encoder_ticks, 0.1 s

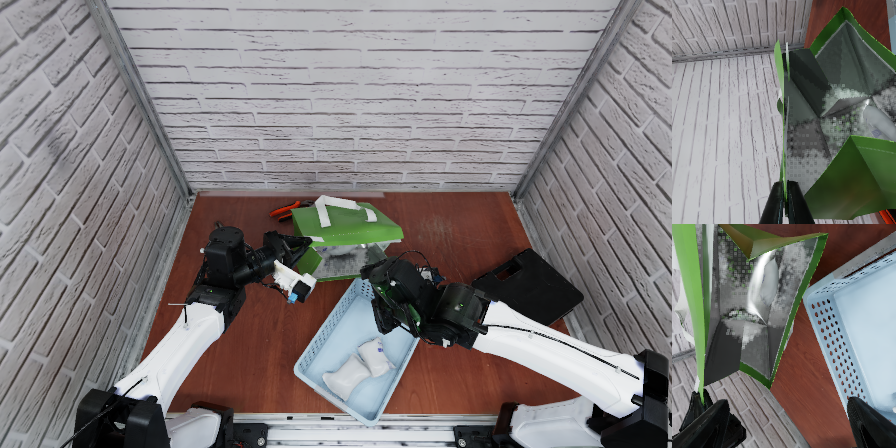R joints 59 78 73 -41 20 113, 249 -18 237, 63 36 -69, -63 -30 -72, 81. L joints -10 69 45 11 41 104, 343 125 267, 59 -79 -18, -5 19 -98, 2. Camera -103 59 886, 63 0 -78, 1 -100 1
2715,2939,2874,1581,2281,3334,81,1930,2836,2559,2172,2517,3227,2

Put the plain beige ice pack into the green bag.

2759,3069,2980,1321,2162,3287,82,1953,2835,2512,2249,2547,3203,0
